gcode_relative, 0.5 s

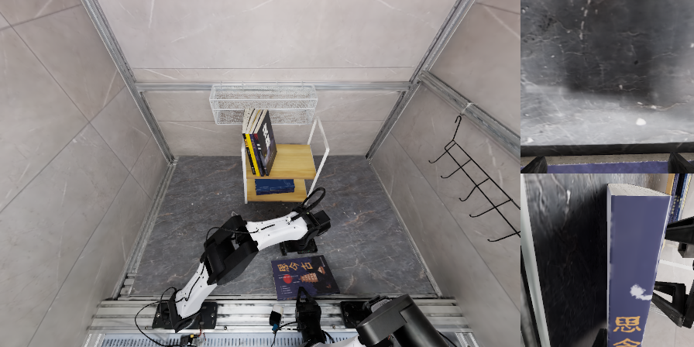R 58 -75 59, 91 5 -42, 42 4 91, 11. L 201 -72 43, 0 0 -100, 9 -100 0, 84. Camera -50 65 801, 65 0 -76, 0 -100 0

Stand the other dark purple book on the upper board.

T1 G91 G1 X12.9 Y0.8 Z4.2 A0.0 B0.0 C0.0 S0.0
T2 G91 G1 X10.8 Y1.3 Z16.0
